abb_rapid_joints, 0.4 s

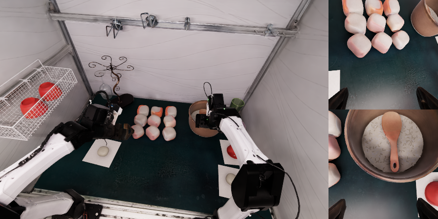R joints 9 95 87 -51 4 7, 418 -254 194, 52 -1 -86, 0 -100 1, 94. L joints -22 68 62 -40 9 -21, 302 152 221, 57 -41 -71, -21 -91 36, 94. Camera -91 -58 804, 69 4 -72, 10 -99 4
T_ROB_R: MoveAbsJ [9.0,95.5,87.5,-51.1,4.3,7.4], vmax, fine, tool0;
T_ROB_R: g_MoveTo 93.9;
T_ROB_L: MoveAbsJ [-22.3,67.9,62.3,-40.2,9.0,-20.9], vmax, fine, tool0;
T_ROB_L: g_MoveTo 94.3;

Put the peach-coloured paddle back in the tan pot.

T_ROB_R: MoveAbsJ [9.8,91.3,85.2,-49.4,5.3,8.3], vmax, fine, tool0;
T_ROB_R: g_MoveTo 94.4;
T_ROB_L: g_MoveTo 94.4;
